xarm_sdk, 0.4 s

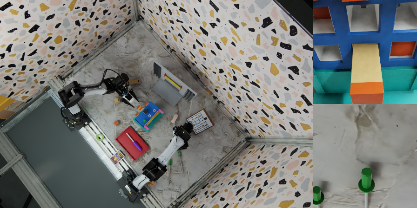R 359 -313 77, -21 -36 -91, 87 -50 -1, 35. L 333 88 108, 12 -93 -35, -99 -12 -3, 43. Camera 289 -169 1508, 10 12 -99, 76 -65 0
right.set_servo_cartesian([358.7, -312.5, 76.9, -179.6, 24.7, 60.2])
right.set_gripper_position(318)
left.set_servo_cartesian([333.2, 88.3, 107.7, -175.5, -69.5, -87.2])
left.set_gripper_position(394)

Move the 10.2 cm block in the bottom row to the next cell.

right.set_servo_cartesian([358.6, -312.6, 76.9, -179.6, 24.8, 60.3])
right.set_gripper_position(328)
left.set_servo_cartesian([330.6, 91.8, 99.8, -179.1, -69.9, -84.1])
left.set_gripper_position(0)
